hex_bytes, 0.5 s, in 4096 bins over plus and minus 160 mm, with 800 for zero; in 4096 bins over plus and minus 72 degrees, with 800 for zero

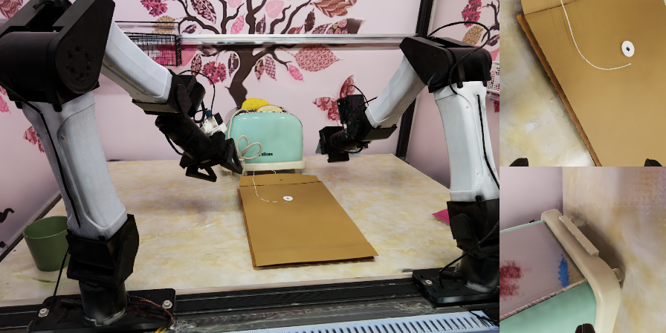R 215 308 992, -36 50 79, 13 87 -48, 0. L -56 275 722, 53 76 38, 84 -40 -37, 69. Camera 399, 0 34 94, 100 0 0

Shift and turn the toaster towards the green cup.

AB480AA9782976B76DFFFCC93197856F0A3E4933C9
